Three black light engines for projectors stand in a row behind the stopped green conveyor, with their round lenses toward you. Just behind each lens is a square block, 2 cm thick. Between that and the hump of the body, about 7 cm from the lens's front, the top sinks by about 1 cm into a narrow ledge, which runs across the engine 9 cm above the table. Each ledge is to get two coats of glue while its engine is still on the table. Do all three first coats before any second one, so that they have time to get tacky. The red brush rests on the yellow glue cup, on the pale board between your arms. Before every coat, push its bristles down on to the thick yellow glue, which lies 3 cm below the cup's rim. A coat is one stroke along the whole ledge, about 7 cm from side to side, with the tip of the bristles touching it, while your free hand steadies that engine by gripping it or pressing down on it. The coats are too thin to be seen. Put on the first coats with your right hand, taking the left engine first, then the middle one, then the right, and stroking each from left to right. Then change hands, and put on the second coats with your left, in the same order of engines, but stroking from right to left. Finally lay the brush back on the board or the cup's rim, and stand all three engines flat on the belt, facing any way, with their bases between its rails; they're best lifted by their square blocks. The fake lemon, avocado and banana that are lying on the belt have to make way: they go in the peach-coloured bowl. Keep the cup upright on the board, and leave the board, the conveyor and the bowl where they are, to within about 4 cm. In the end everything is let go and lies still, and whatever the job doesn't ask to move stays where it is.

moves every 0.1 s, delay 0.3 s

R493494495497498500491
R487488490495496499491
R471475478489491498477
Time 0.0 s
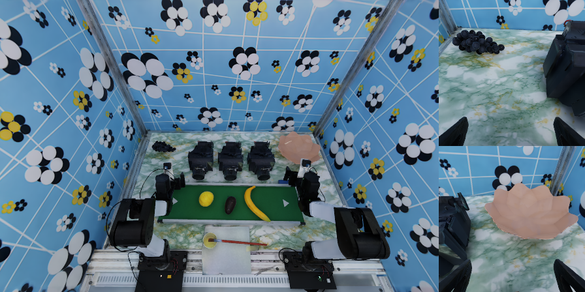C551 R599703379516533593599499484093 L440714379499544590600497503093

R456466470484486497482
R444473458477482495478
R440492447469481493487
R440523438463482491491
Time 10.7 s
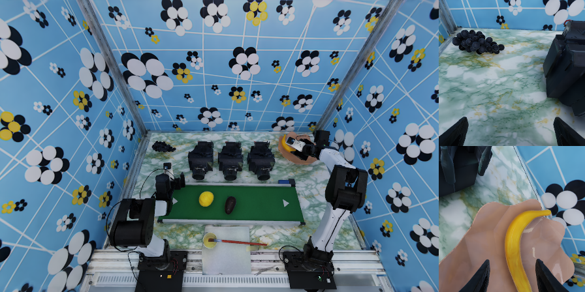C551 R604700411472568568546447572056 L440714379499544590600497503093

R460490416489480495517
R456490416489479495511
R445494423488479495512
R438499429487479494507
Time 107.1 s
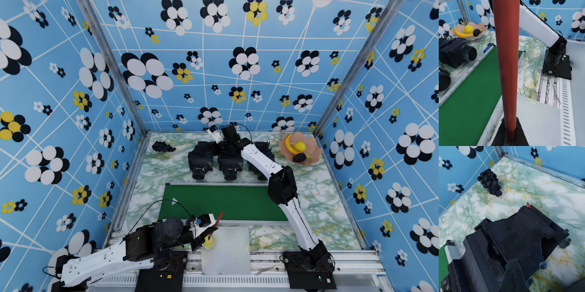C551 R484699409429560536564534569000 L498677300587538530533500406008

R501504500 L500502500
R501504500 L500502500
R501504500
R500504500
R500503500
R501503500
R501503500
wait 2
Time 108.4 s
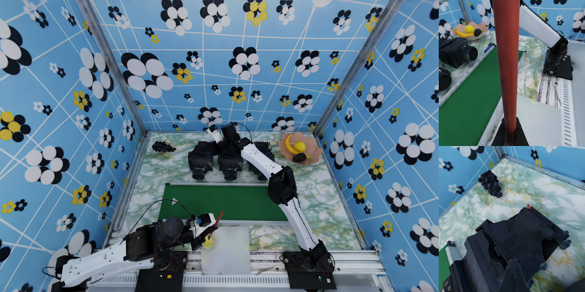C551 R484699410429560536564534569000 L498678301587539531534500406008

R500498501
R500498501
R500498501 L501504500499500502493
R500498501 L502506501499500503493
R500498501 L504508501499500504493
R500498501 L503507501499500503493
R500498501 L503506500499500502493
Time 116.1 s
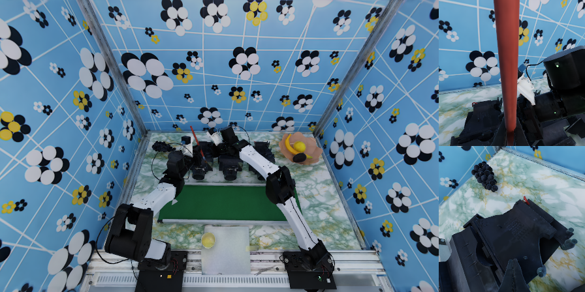C551 R484706410430562535564532570000 L478671392543512589589480460008

R506526489492500494500
R506526490492501493500
R506526490493501493500 L501503501499500500493
R506526490493501493500 L502506502498500500493
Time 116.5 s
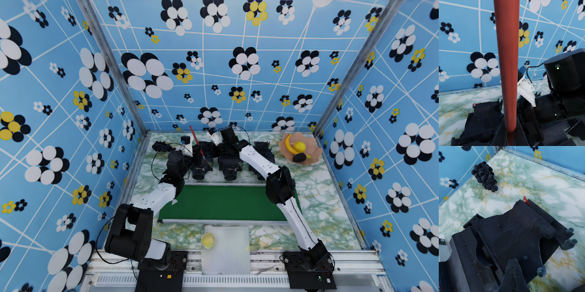C551 R484706410430562536564532570000 L477671392542512590590480460008

R505526489493500494500 L502507503
R505526489492500494500 L502509503497500501493
R506526489492500494500 L503508503
R506526489492500494500 L503506503
R506526489492501493500 L503507503498501501493
R506526490493501493500 L503507504498501501493
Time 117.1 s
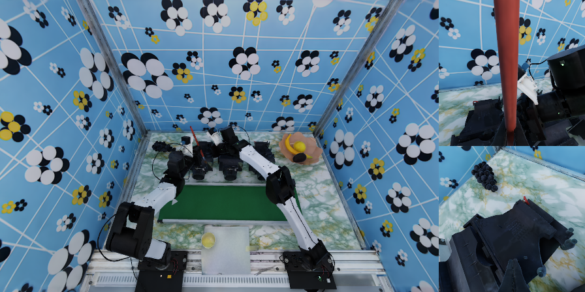C551 R484706410430562536564532570000 L477673393542514590590480461008

R506526490492501493500 L504505503
R506526489492500494500 L500500500500500500493
R506526489492500494500
R505525489493500494500
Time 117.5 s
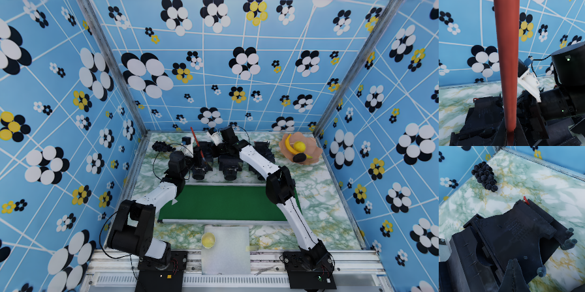C551 R484706410430562536564532570000 L477675393541516590590479462008

R506526489492501494500
R506526490492501494500 L501504501
R506526489492500494500 L501508502498500501493
R505526489492500494500 L498507502
R506526489492500494500 L495507502498499501493
R506526490493501493500 L490507502498497501493
R506526490493501493500 L484507502498496501493
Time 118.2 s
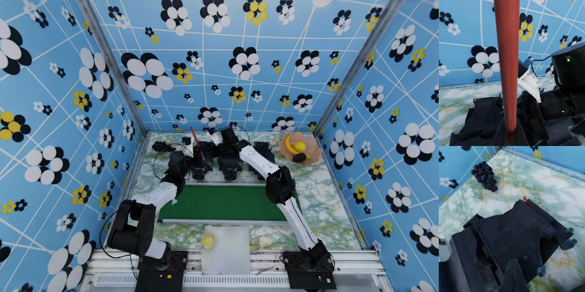C551 R484706410430562536564532570000 L477675393541515590590479462008

R506526490492501494500 L478507502498495501493
R505526489492500494500 L474507502498494502493
R505526489492500494500 L472507501498493503493
R505526489492500494500 L471507500498492504493
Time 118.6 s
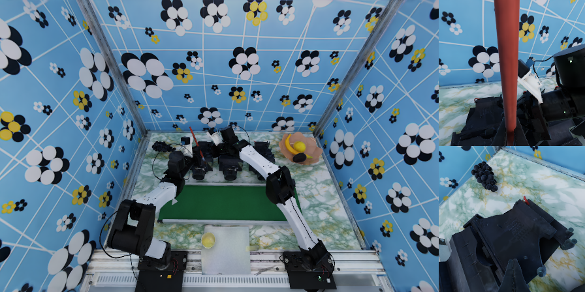C551 R484706410430562536564532570000 L475675394540515590590477463008

R506526489492500494500 L470507499498492504493
R506526490493501494500 L471507498498492504493
R506526490493501493500 L471507498498492505493
R506526490493501493500 L472507498498492505493
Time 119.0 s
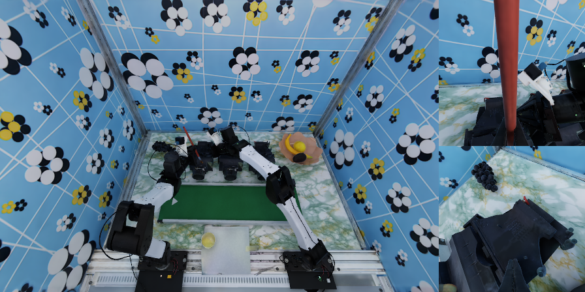C551 R484706410430562536564532570000 L469675395536514592592476468008

R505526489492500494500 L472507498498493505493
R505526489492500494500 L473507498498493504493
R505526489492500494500 L475506498498493504493
R506526489492500494500 L479506497498494504493
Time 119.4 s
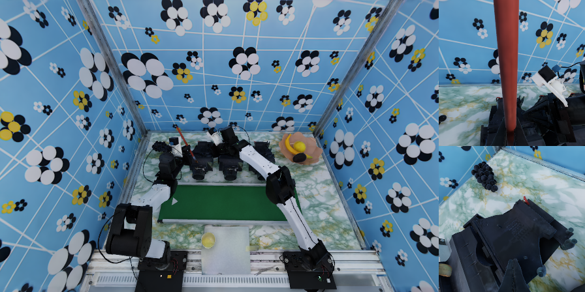C551 R484706410430562536564532570000 L462675395530513594593476474008

R506526490492501494500 L482504497498495504493
R506526490492501493500 L484503497498495504493
R506526490492501493500 L489493497498497504493
R506526490492500494500 L495482496499498503493
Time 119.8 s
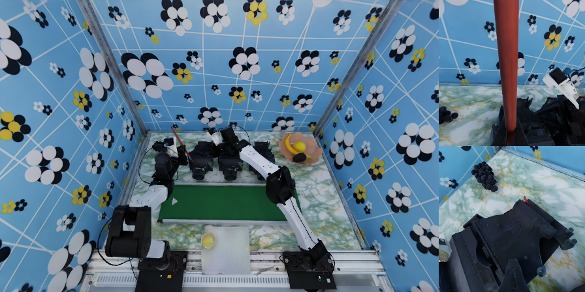C551 R484706410430562536564532570000 L456675395525513596595477478008

R505518491494500496500 L498462496500499503493
R504510492495500498500 L498444498501500503493
R504501493497500500500 L507442485501505504493
R503491494498500502500 L515452469499510506493
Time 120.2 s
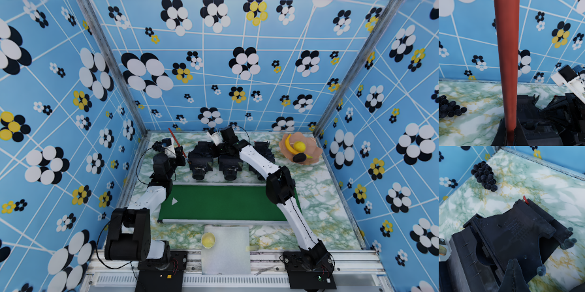C551 R484706410430562536564532570000 L454674394522517596596477482008

R502481496500500504500 L526481447496517508493
R501472497501500506500 L536499435494523510493
R500462499503500508500 L543512427494528511493
R499453501505500511500 L546522424492530511493
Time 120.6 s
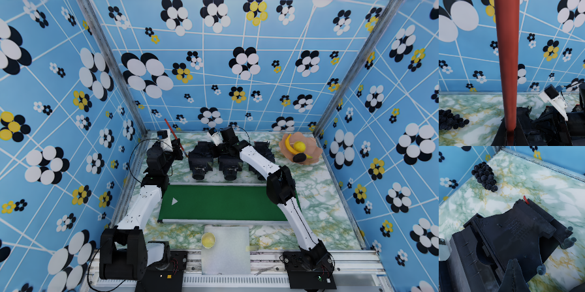C551 R484706410430561536564532570000 L455656387525513596595481477008

R514449503506499511500 L548524424492531511493
R530446504507499512500 L548524423492531511493
R552448503507499510500 L547524421492531512493
R571450508508500509500 L545525420492531512493
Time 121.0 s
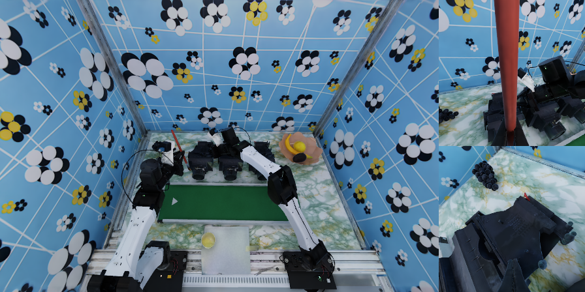C551 R485705408429561535564534569000 L465655365546516587589489456008

R575450510511499509500 L543527420491530512493
R572450509512498508500 L540528421491529512493
R555461506512496506500 L538528421491528513493
R540468505512495504500 L533528424492525514493
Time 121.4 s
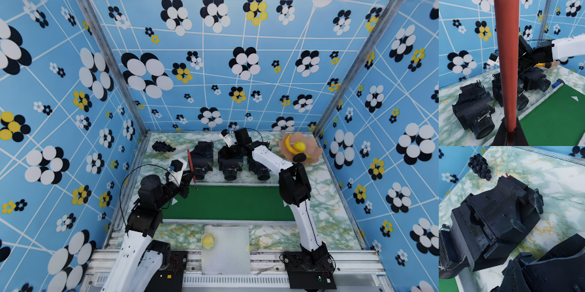C551 R507704406430563533566539564000 L479656341568521571573496431008

R518475502511494503500 L528526430494521514493
R503478500509494502500 L522522438496517512493
R497474502509495503500 L511527461497508510493
R497474502508496503500 L504533480498501507493
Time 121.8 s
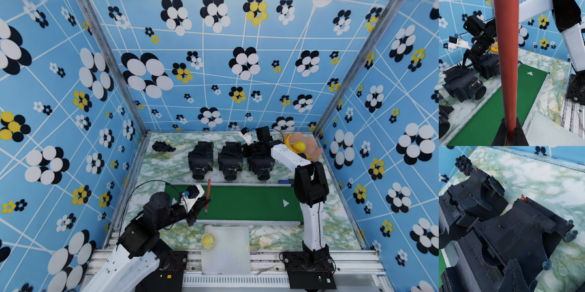C551 R526705408431564535568538563000 L494663313586532539542498409008

R496474502507497504500 L497539499499494505493
R497474502507497504500 L497538503499495503493
R497474502506498504500 L498524503500496500493
R497474502506498504500 L500513502501498497493
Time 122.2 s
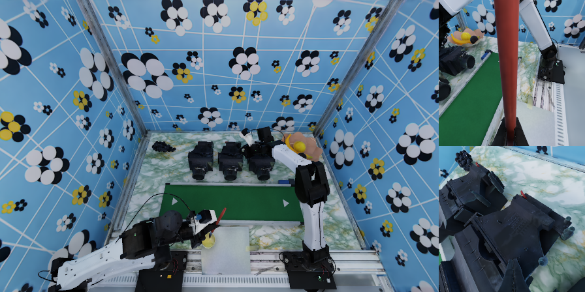C551 R526705408431564535566535566000 L499674300587541528531499405008

R497474502506498504500 L501503501501499497493
R497476503506498504500 L501498500501500497493
R498480504506499503500 L501494500
R498487505504500502500 L501495499
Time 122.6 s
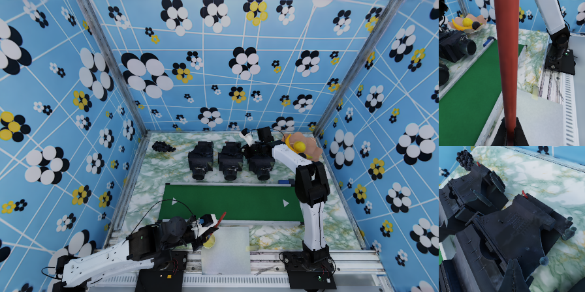C551 R526704407430563534565536567000 L498682301585543530534500406008

R499494505503500501500 L501496499
R499498505 L501497498
R500498504 L500497499
R499499504 L500497499
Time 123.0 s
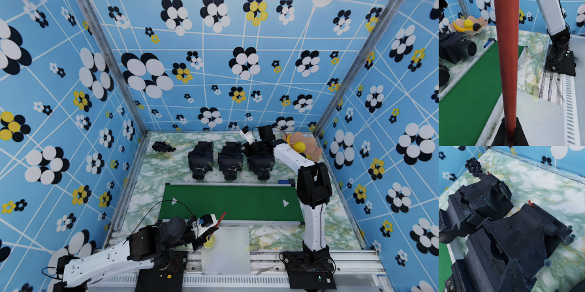C551 R525699407428560535563535569000 L498682301586541531534500406008

R500499503
R500500502
R500503501
R500504500
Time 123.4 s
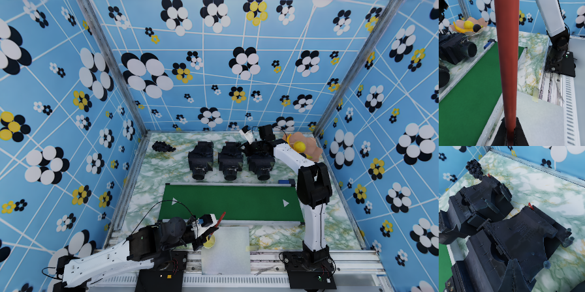C551 R525698408428559536563534570000 L498681301586541531534500406008

R500504500
R500504500
R500504500
R500504500
R501504500
R501504500
R501504500
R500504500
R500503500
R500503500
R501503500
R500503500
R500503500
R500503500
R501503500
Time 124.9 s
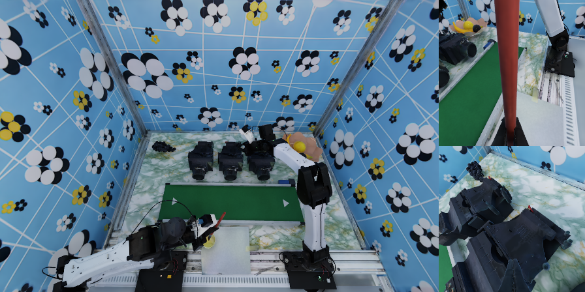C551 R525698408428559537563534570000 L498681301586541531534500406008

R501502500
hold
hold
L501503501499500501493
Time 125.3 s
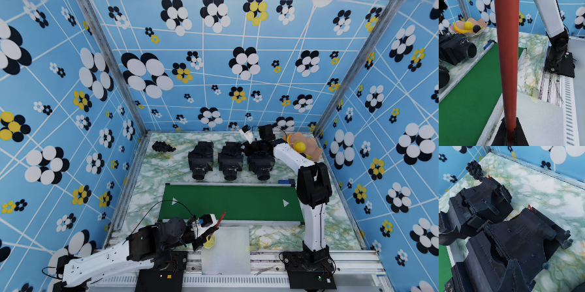C551 R525698408428559536563534570000 L498681301586540531534500406008

L503506501499500503493
L504509501498500504493
L505510501498500505493
L505510502498500504493
L505509502499500504493
L505509502499500503493
L505508502
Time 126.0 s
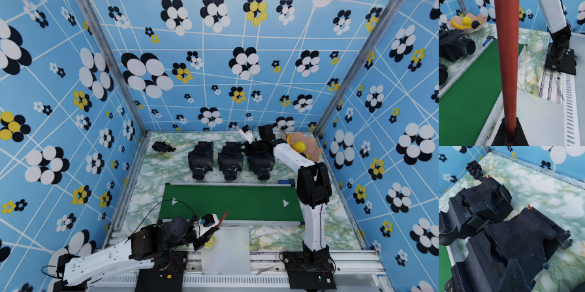C551 R525698408428559536563534570000 L499683301584545530534500406008

L505508502499500503493
L505510502499500503493
L505513502498500504493
L504511502499500503493
